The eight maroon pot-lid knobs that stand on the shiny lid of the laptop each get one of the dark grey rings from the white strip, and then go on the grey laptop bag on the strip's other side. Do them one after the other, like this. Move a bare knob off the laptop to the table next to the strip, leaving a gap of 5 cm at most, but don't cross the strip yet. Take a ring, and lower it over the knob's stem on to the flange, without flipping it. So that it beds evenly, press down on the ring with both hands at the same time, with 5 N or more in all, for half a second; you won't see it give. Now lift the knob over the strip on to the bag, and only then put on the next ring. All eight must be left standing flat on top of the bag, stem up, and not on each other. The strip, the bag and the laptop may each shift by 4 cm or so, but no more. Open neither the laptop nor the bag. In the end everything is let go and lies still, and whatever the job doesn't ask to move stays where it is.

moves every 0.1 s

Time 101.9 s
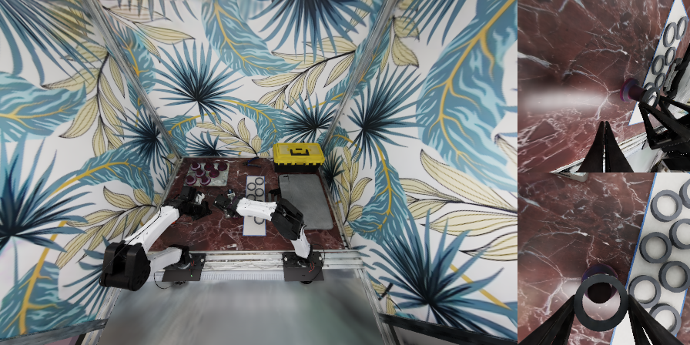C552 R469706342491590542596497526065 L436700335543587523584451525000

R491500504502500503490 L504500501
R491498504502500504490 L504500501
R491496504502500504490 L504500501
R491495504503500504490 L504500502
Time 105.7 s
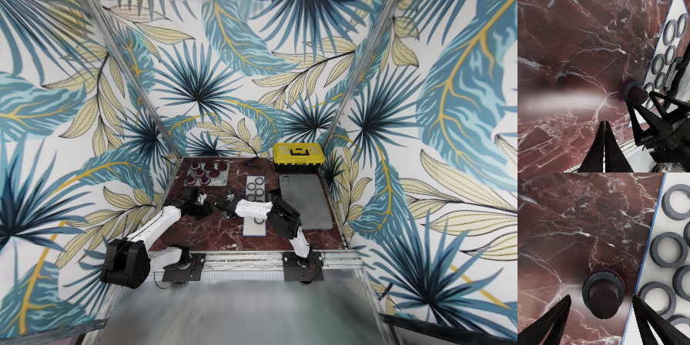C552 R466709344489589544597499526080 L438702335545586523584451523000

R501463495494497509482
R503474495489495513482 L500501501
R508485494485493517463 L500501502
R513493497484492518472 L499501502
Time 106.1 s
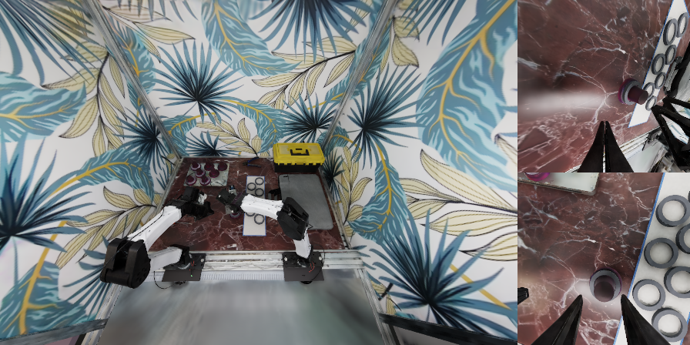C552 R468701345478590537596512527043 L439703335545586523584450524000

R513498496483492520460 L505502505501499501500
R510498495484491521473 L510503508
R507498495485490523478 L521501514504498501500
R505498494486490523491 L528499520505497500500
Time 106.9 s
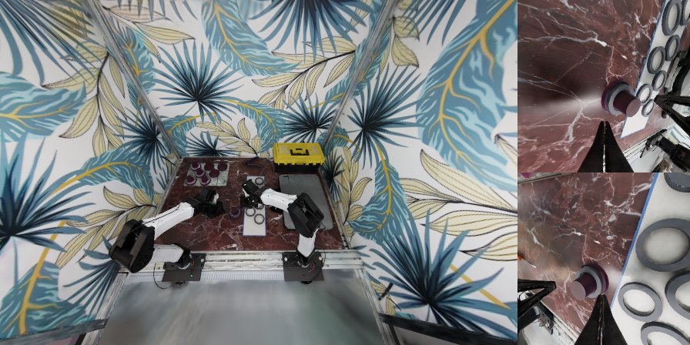C552 R479708348452587512587545521000 L455708339545587521585451521000

R482514491497496505500 L527500521505496499500
R475505493499497505500 L524500519505496499500
R476501493499497505500 L520498518505496499500
R478499495500498505500 L516497517505497499500
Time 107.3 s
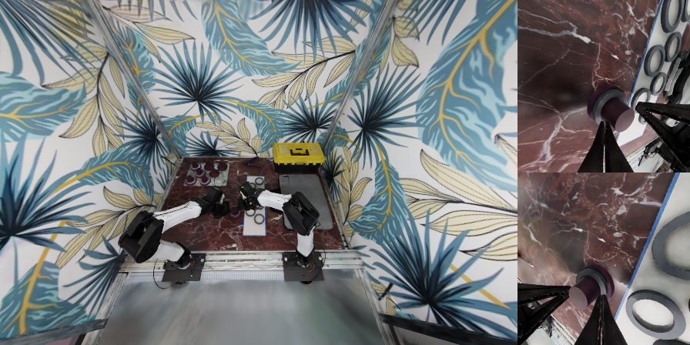C552 R475711347450586510586547522000 L462711341545587521584451522000

R486503494499499504500 L509502512503497499500
R492508493498499503500 L504505508502498500500
R495510492497498502500 L502507505
R497514490497498501500 L501508504
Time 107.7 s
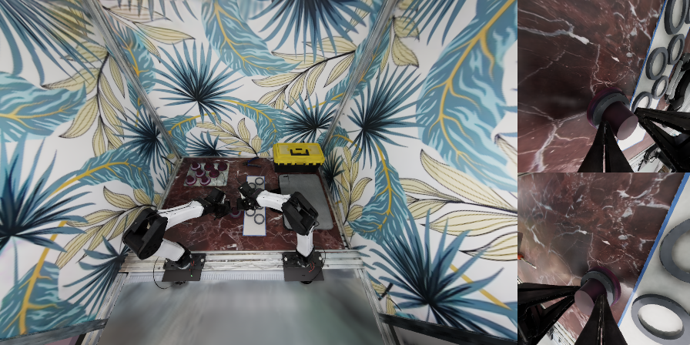C552 R473711347450586511585547522000 L463713342544587522584451523000

R497516489497498501500 L502508504
R498516489497498501500 L503506505
R497517489496498501500 L502506504
R497517489496497502500 L502509504
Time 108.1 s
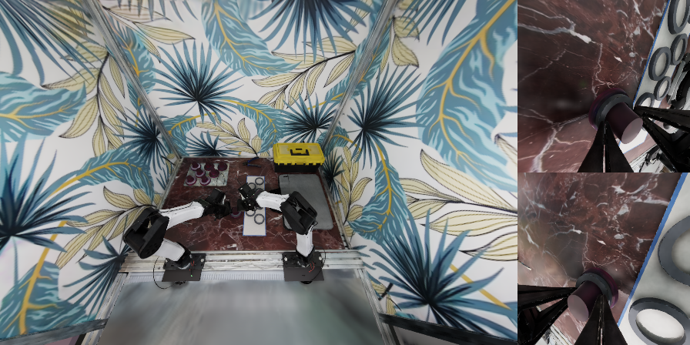C552 R474714347451586512586546522000 L463714342544587523584451523000

R496515489496497502500 L502510504
R496514489496497503500 L501512503501500501500
R496513489495497504500 L500514502
R496513489495497504500 L500513502
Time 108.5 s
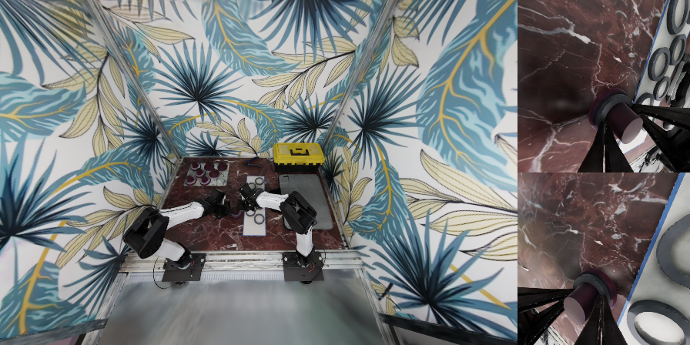C552 R474715347451586512586546521000 L463714342545586523584450523000

R496513488495497504500 L500513502
R496513489496497503500 L500513502
R496513489496497502500 L500513502
R496512489496497502500 L500513502
R496512489496497502500 L500513502
R496513489496497502500 L500513502
R496512489496497502500 L500513502
R496513488496497502500 L500513502
R496513489496497502500 L500513502
R496513489496497502500 L500513502
R496513488496497502500 L500513502
R496512489496497502500 L500513502
R496513489496497502500 L500513502
R496513488496497502500 L500513502
R503492492496497503500 L497494500500501500500
R509472496497497503500 L493475497500502499500
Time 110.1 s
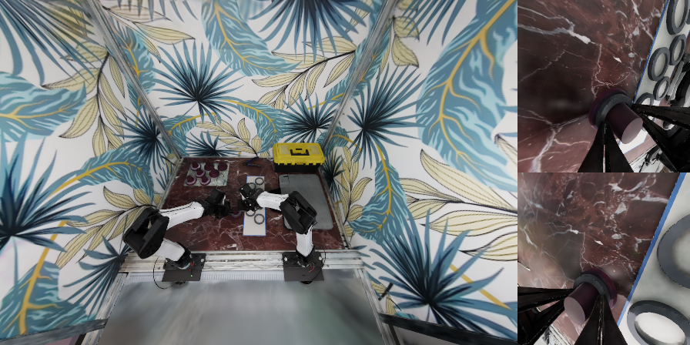C552 R474715347450586511586547521000 L463714341545586523584451523000

R512460498498497502500 L488469495
R513449501499498502500 L485463494
R507454501505499497514 L480461497502502499500
R506468497508500490512 L474463495
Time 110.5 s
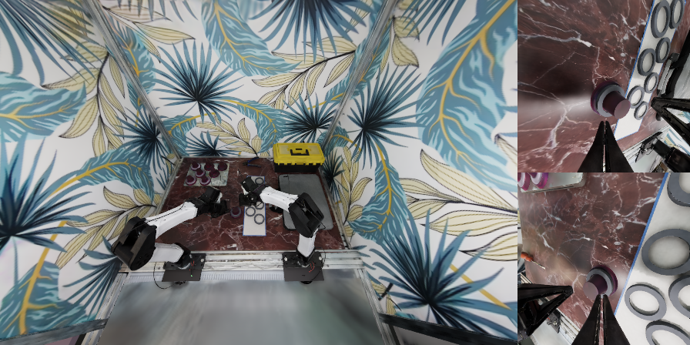C552 R477702350451586514586546521007 L458705340546586523583450522000

R504491493508501483537 L469465499501503500500
R499505489508501479528 L466467503501504500500
R496508491509502479540 L464479509500504500500
R495511493509504479526 L464488512498505500500
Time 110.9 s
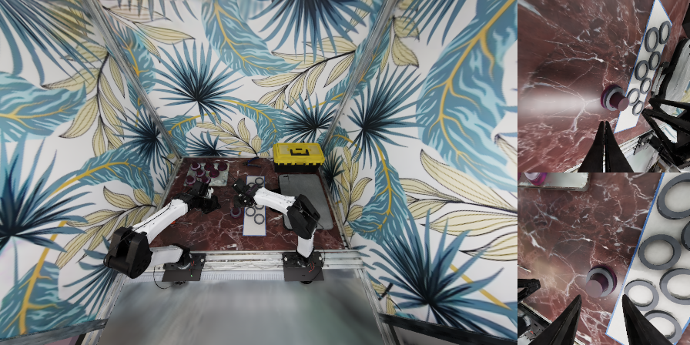C552 R474700348466591524593528526059 L447697343545586525583449524000

R496512494510504480529 L465493516499505501500
R495510496511504481517 L467494520500505501500
R493511496511504482509 L470493525503506506500
R492513496511504483500 L471492529505506511500
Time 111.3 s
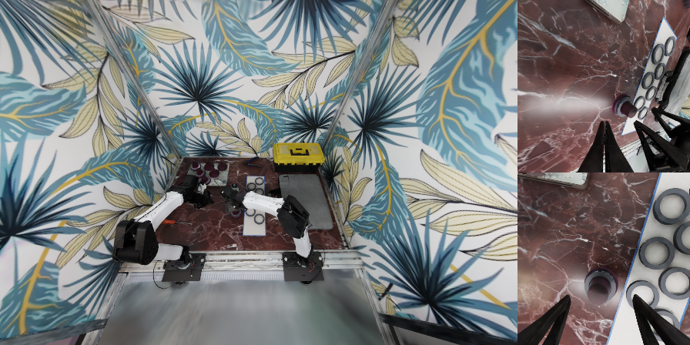C552 R470703346483592535596508526081 L436697350543587524585452524000

R495521495506503488500 L473493533506507514500
R498527494502502493500 L471495537506506515500
R502526495500502496500 L470497539506506516500
R501523496 L470497540506506516500
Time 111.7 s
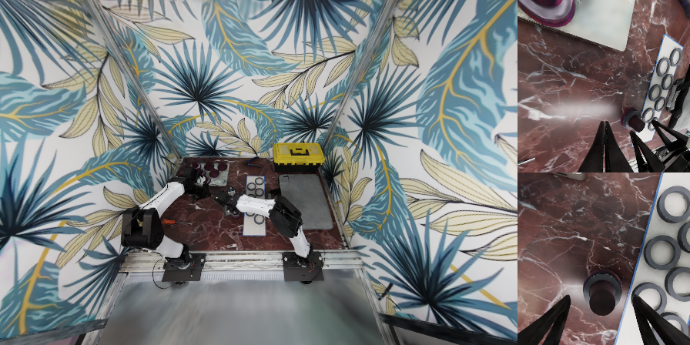C552 R468708346490592539597500525081 L429696362533591526591462516000

R502520495 L470497540506506516500
R502518494 L470496541505505516500
R502515493498499498483 L470496540505505516500
R501513492497498499483 L470497539505505516500
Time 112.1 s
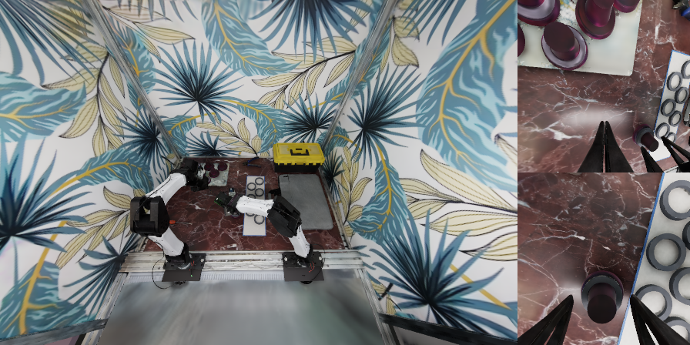C552 R468710346490591539597500524070 L423696376523593530596473510000

R501512492497498498490 L470497538505505517518
R501511492497498499500 L470497538505505517518
R501511492497499498500 L470497539505505517531
R501511491497499498500 L470497536504504516518
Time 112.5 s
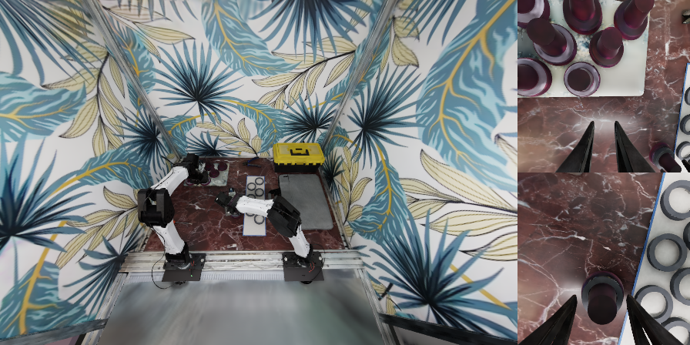C552 R468711346490592539597500525064 L417696388512593534599486504029

R502511491497498498500 L475497526503503512510
R501509492497498499500 L477499521503502511519
R501506494 L480500519502502509518
R500503497 L481500521503502509509
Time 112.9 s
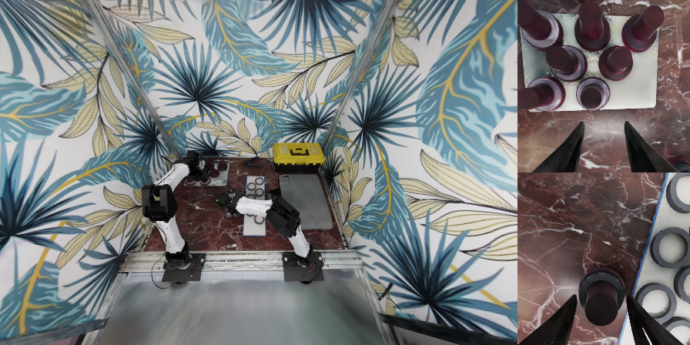C552 R468713344491592537597500525064 L413697395505593536600495500051

R499502498 L482500520503501508500
L484499516503501507500
L486500514503500505519
L488501512502500503519
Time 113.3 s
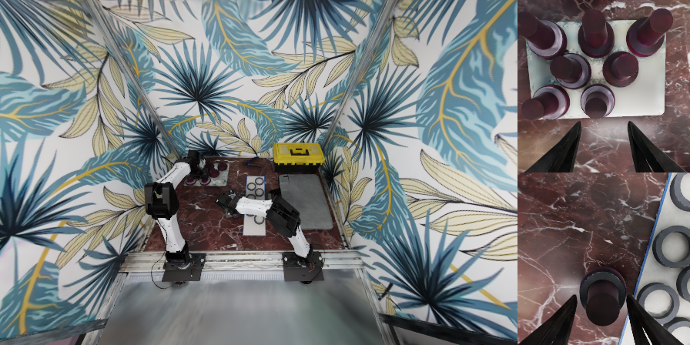C552 R468713344490593536597500526064 L411699398502593536600499499065

L489503510502500502510
L490504510
L491504510501499501500
L492503508
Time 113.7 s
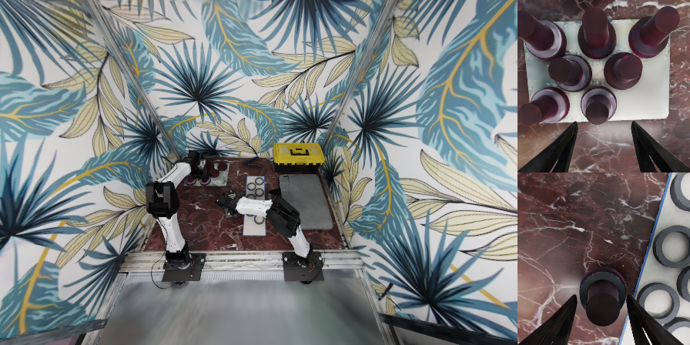C552 R468713344490593536597500526064 L411701399502593536600499498070

L492501507
L491497506
L491495506
L491495507
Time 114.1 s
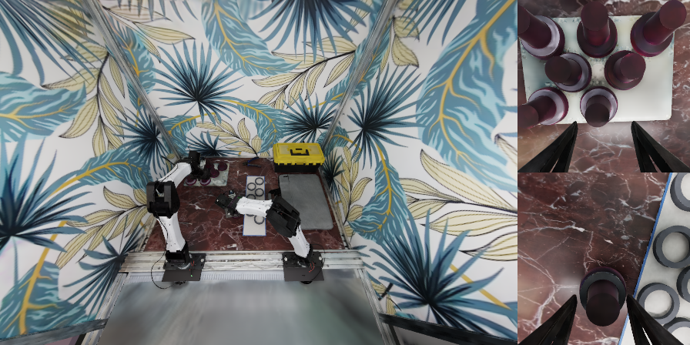C552 R468713344490593536597500526064 L411702399502594535600499499070

L492495506
L494496505
L496499502
L498501501
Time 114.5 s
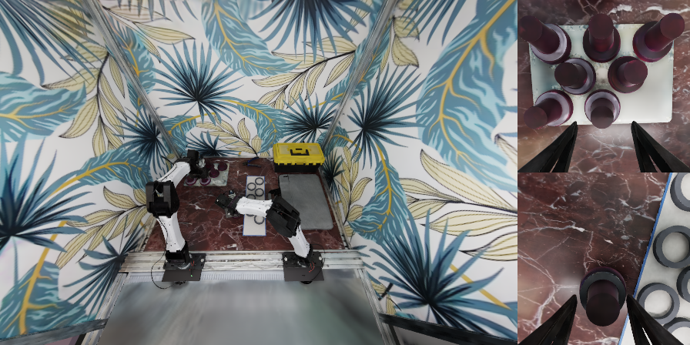C552 R468713344490593536597500526064 L409701400501593537600499499070

hold
hold
hold
hold
hold
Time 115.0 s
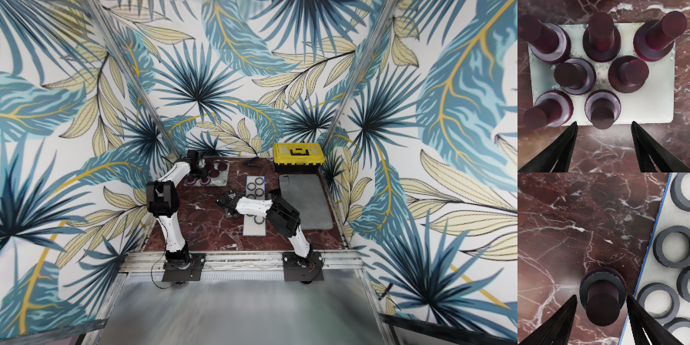C552 R468713344490593536597500526064 L409701400501593537600499499070

R500500500500501500474
R500501500500500500474
R502501500500500499460
R503502499500500498460
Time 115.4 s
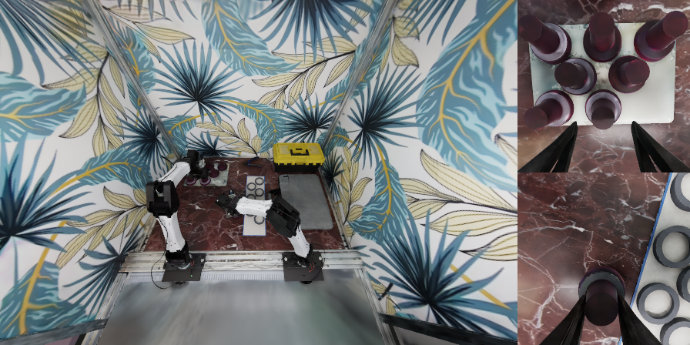C552 R468713344490593536597500526040 L409701400501593537600500499070

R502487499500501499461 L500499500
R501472500501501501461 L500499501501500500500
R500464500
R505452504502502503490 L500508500
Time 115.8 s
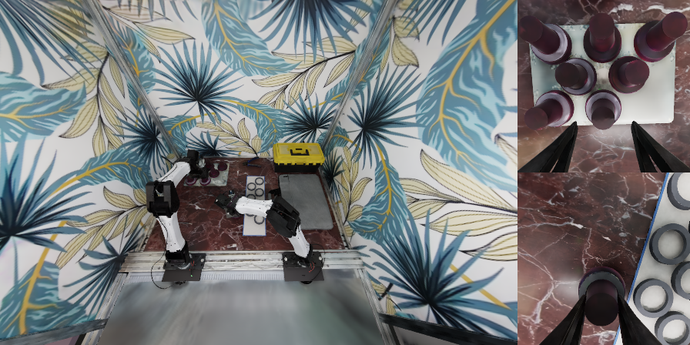C552 R469712343493593535596498527040 L409701401501593537600500499070

R510442507503504505490 L499516498499500500500
R514439508504504506490 L499522496
R525452507504505506490 L499526496
R536468506503505505490 L499527497
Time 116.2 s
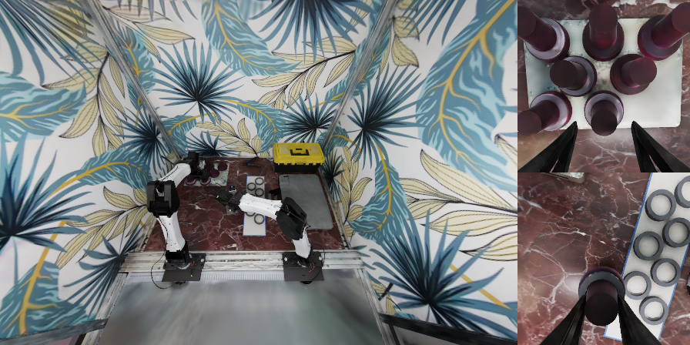C552 R473700343490593537597500525040 L408705401501593537600500499070

R542482504502506503490 L499523498
R544488504502506502490 L500519498
R539487505503505504490 L500516498499501500500
R538485505503505505490 L500514498
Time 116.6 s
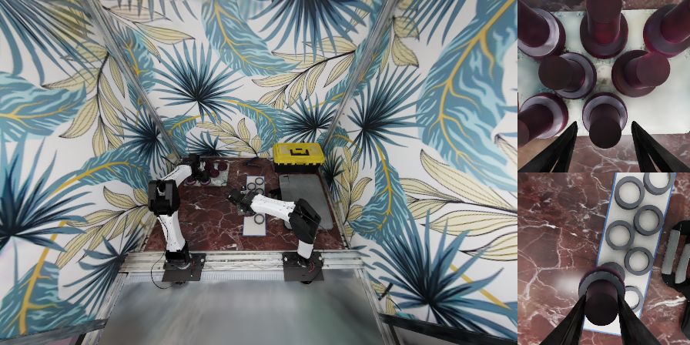C552 R489700342495593536598498520040 L408709401500593537600500499070

R538484506503505505490 L500516496498501500494
R538484506503504505490 L500517494498500500494
R538487504503504505490 L501518493
R539488503503504504490 L501516493497500500474
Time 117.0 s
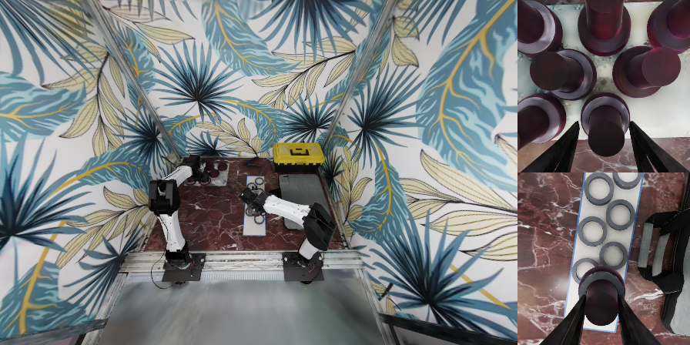C552 R503699342496593536599499515040 L408711401500593537600500499059

R539489503503504504490 L501514494498500500474
R538489503503504504490 L501513494498500500486
R539490503503504504490 L501513493497500500460
R539490502503503504490 L501514492497500500460
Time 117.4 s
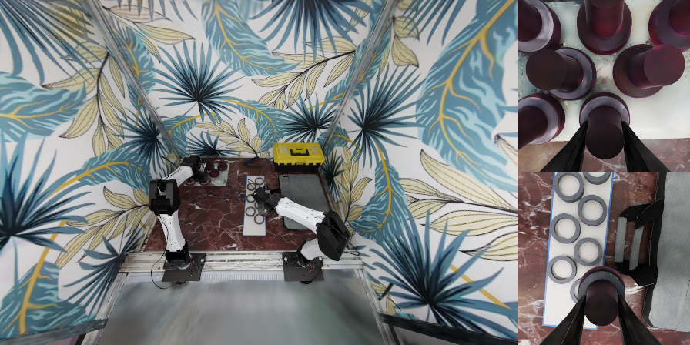C552 R517699341498593537600499509040 L408712400500593537600500499043

R537490502503503503490 L501515491497500500460
R538491501502502503490 L501500493498500500490
R539492500502502502490 L502486495500500500490
R540494498501502502490 L502474496501500500490
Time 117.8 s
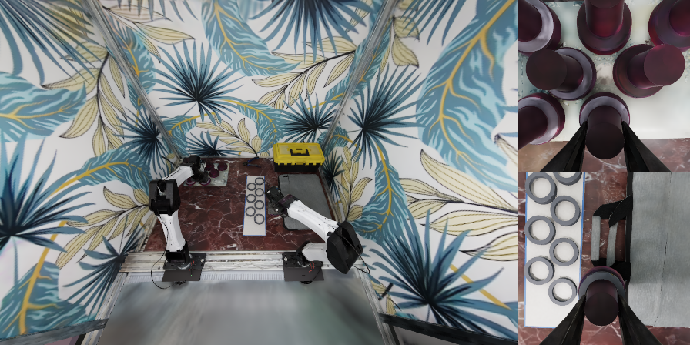C552 R530699341499593538600500504040 L408711400500593536600500499043

R541494497501502501490 L508473488500499501490
R541495497501501501490 L514473483
R538495497501501501490 L518475479502498501490
R538495497501500502490 L523480477502498500490
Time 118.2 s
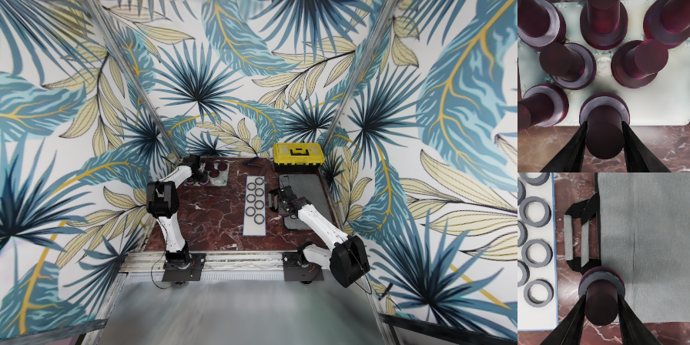C552 R544699341501593537600499498040 L409707396498593536600502500043

R539494498501500502490 L526485477503498500490
R537494498502500502490 L524488480503498500490
R535494499502499502490 L523489481504498499490
R535494500503499502490 L523487482505498499490
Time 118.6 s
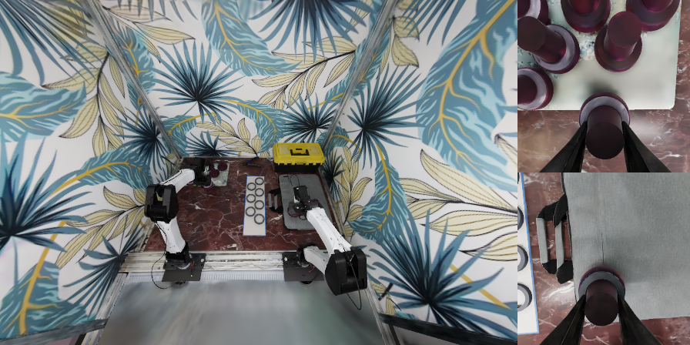C552 R559698340503593537600500492040 L416707389498594534600502500043

R535494501503499501490 L522487482505498499490
R535492504504499501490 L523487482505498499490
R535491508505499501490 L523488482505498499490
R537489511505499501490 L522489481504498499490
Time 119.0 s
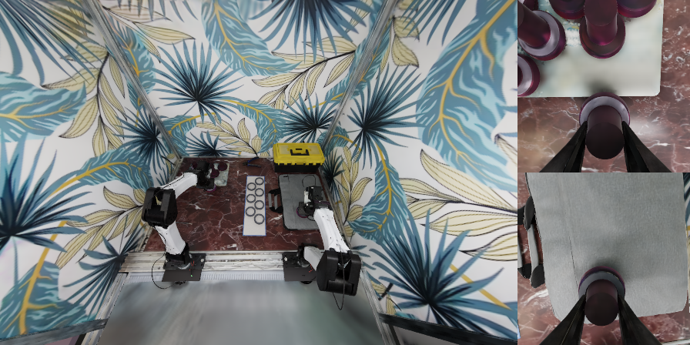C552 R572699339505593535599499486040 L423706383498594535600502500043

R539488512506499500490 L522490480504498499490
R540485513507498500490 L522490480504498499490
R540483513508498499490 L521490479504498499490
R541485513508497498490 L523490477504498499490
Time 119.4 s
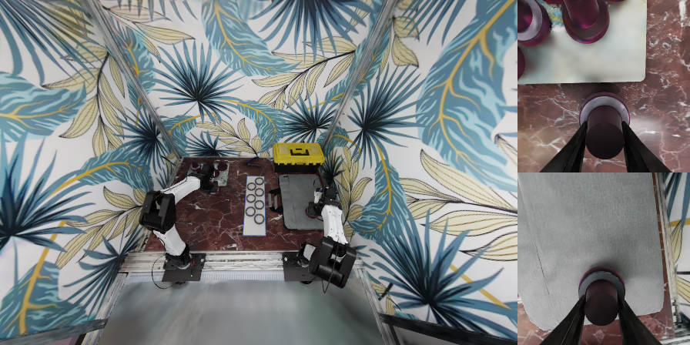C552 R586700339506594534598500482040 L429706377498594535600502500043

R542486513508497498490 L524491475504498499490
R533486512508496498490 L520491480504497499490
R526496509507497499490 L521493477503497499490
R520505506506497500490 L522494473502497500490
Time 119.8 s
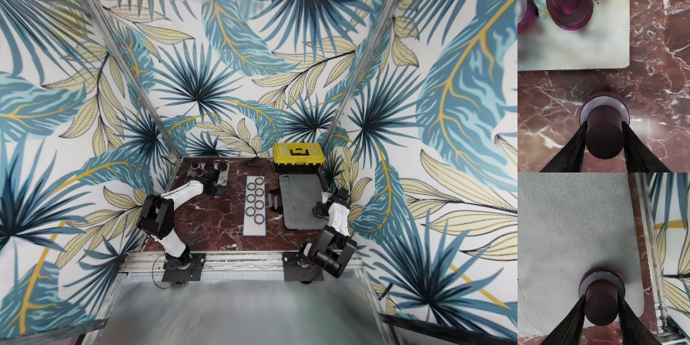C552 R596701339507594535598499482040 L437706370498593536600502500043

R514509505505498500490 L525495467501497500490
R507511504504499500490 L526494464501497500490
R501507505505498500490 L524494464501496500490
R501504506505499500490 L523495464501496501490
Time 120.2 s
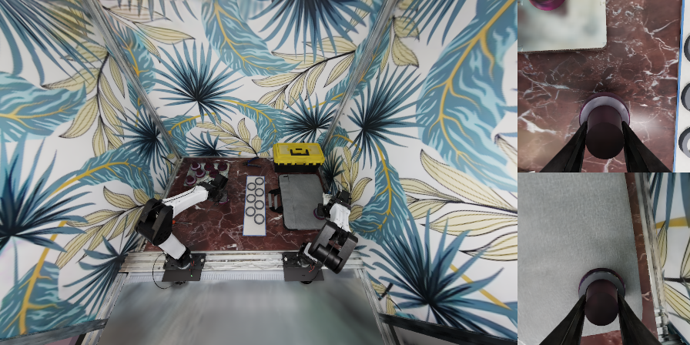C552 R599705339507593535598499483040 L447705361498593536600503498043

R500504503503500501507 L523496465502496501490
R499505501 L522497465502496501490
R499499501501500502519 L521496466502495500490
R500494502501500502518 L521495468502495500490
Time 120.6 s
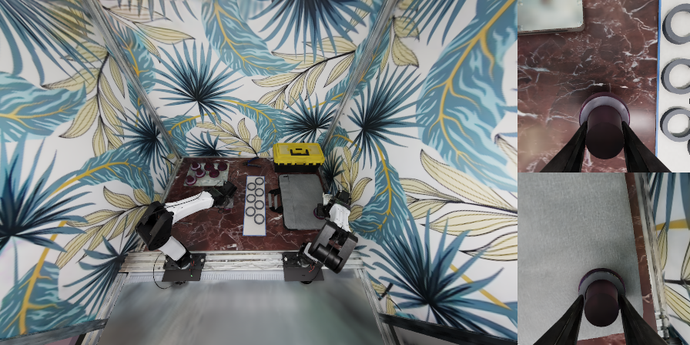C552 R599705340507593536599500483052 L457705351498593537600503498043

R499481500502500501511 L521503469501495500490
R499466499503501500500 L521512469500496501490
R492454500504502498500 L514519477501496501490
R485448500504503498500 L507526484500497502490
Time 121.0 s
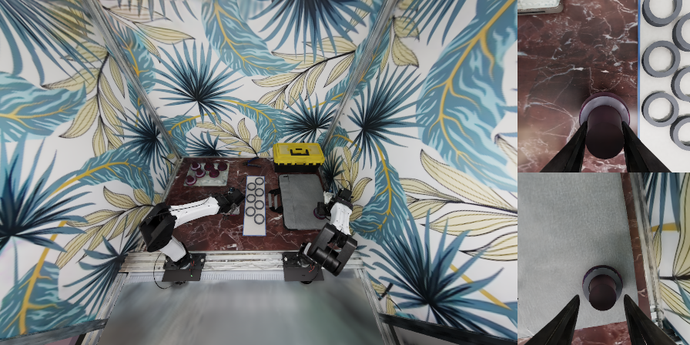C552 R598698340507593537598499483057 L465708344499593537600502498043

R483459497502503499500 L501523491501497502490
R473479494500502501500 L500517496502498501490
R466495490499500501500 L500512496
R460502489499499502500 L498512496
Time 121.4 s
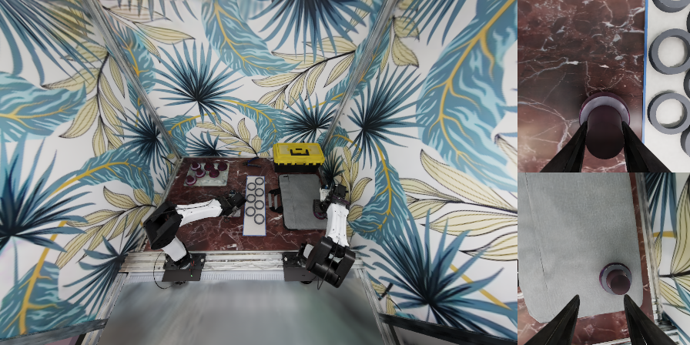C552 R588692339507592538599498487057 L466713343499593538600502499043

R459502489500499501500 L496512495
R460500492501499501500 L495512494500499502490
R464498494501500500500 L495511494
R465498495501500501500 L495509494500499503505
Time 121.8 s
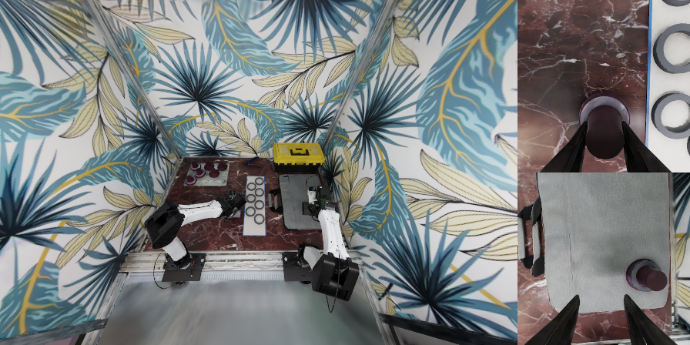C552 R573693337503593538600499496057 L466715343499593538600502500043

R465498495502501501500 L494508493500499503500
R467498495502501501500 L494508493499499503500
R466499496501501500500 L495503494500499503518
R466500499501501500500 L497497495500500502518
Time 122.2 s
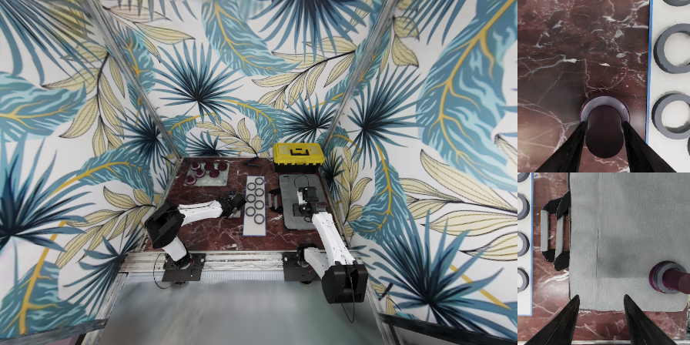C552 R560694336500593538600499505057 L466715343499593538600502500054

R466502499500501500500 L498493497500500502512
R467498502502502501511 L498485496
R466493506505502502511 L498478496
R464487510507501503505 L496474493
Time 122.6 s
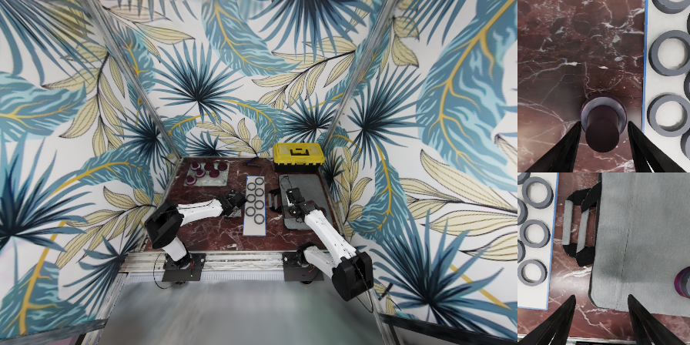C552 R546696335497594535599498512068 L466712344498593538600502500060

R462486511508500503510 L495469492501500500500
R459485512507500504510 L495466491
R457486511507499504506 L495466490500501499500
R457488510507500505511 L488476487497500495500
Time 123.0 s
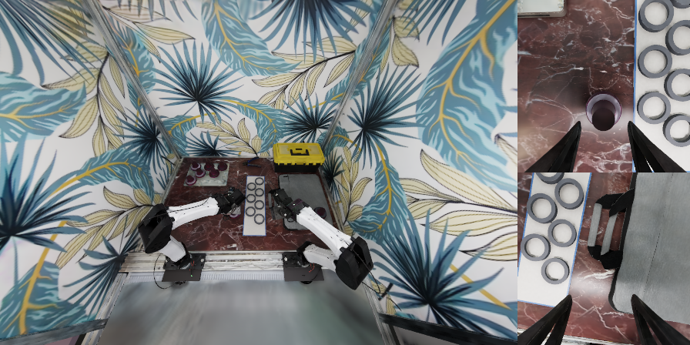C552 R532696334494593536598498521080 L466703343500592539600500500060

R457490510507500505510 L481486484494500491500
R456491510507500505505 L475494481492500488500
R456495511507502506500 L471499480491499487500
R456499511507503506500 L475500479491500486500
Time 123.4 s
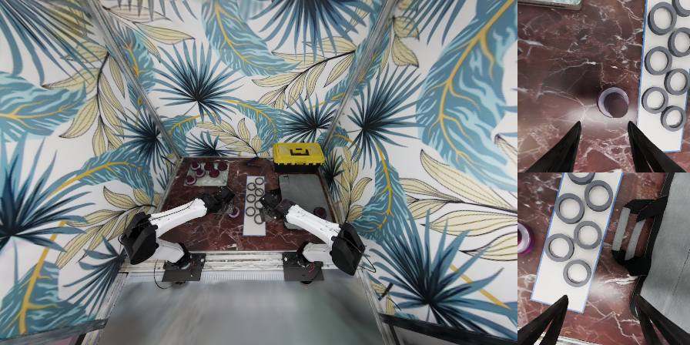C552 R519698333491593536596499527087 L457700340509593535599489504060

R457503511506505506500 L478499480491501484500
R462510509505505506500 L479498480491501484480
R466516508505505505500 L480499479491501484480
R471520506504505504500 L482499478491502485489
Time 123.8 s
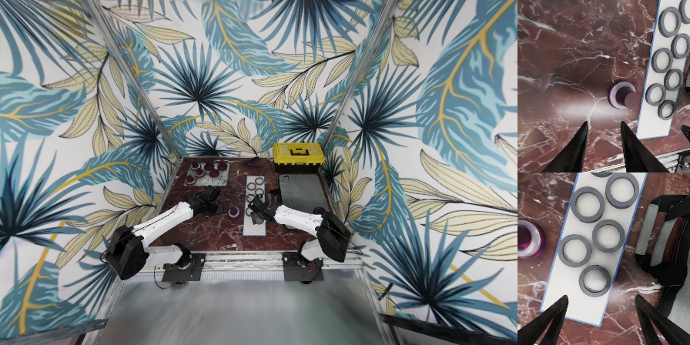C552 R508706333490593536596499528087 L448699338521593530596475511041

R481513506504504504500 L489501479492503489500
R490515506504504503500 L488501479492503488479
R496515506504504503500 L486501480492502487479
R496518505503503502500 L482501480492501486489
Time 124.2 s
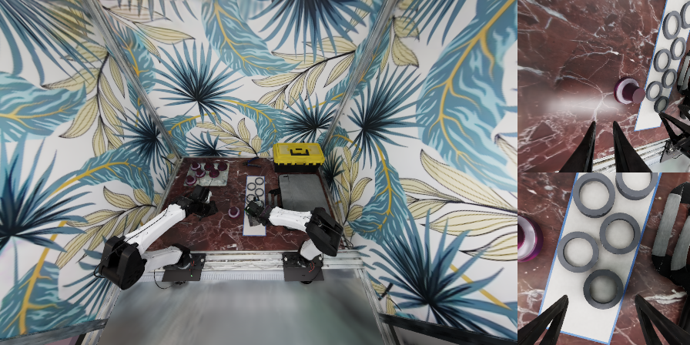C552 R505713332491593536596499527087 L441698336530592526592465516021

R497513505503503502500 L490500481493502488500
R496506506503502503500 L495499484495503490478
R496501505503502503500 L497500487496502491478
R498501504502502502500 L496500490497501492493
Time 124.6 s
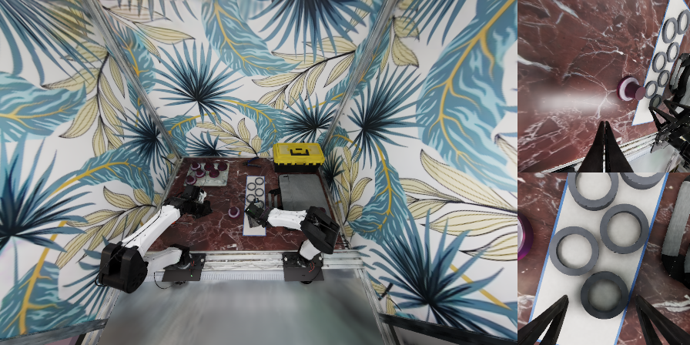C552 R504717332490593537596500527087 L437697335537590524589458520000

R500502503 L497500491497501493500
R501502502500502501500 L498500491497501493500
R501502502 L498500491498500493500
R500502502500501501500 L498499492498500493500
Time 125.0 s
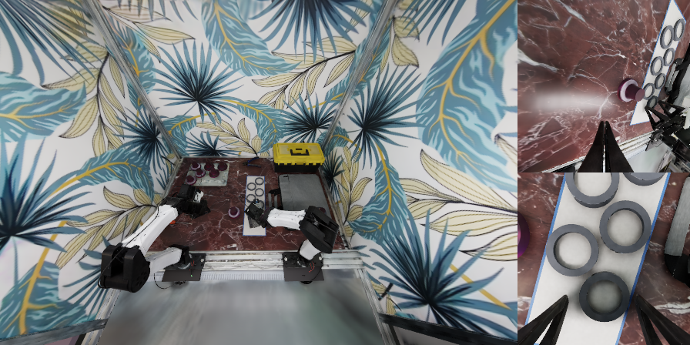C552 R504718332490593536596499527087 L434697336540588525586455522000

R500502501 L500500492498501494500
L502500491498502495500
R500499502 L505501490498503496500
R499498502 L505501490498502497500
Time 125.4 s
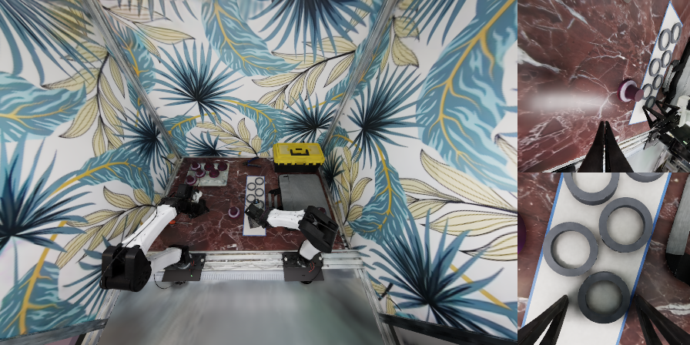C552 R505719332491593536596499527087 L433696336542587525585453523000

R500498502 L505501490498502497500
R500498502 L505501490498502497500
R500499502 L504501491498502497500
L503501494
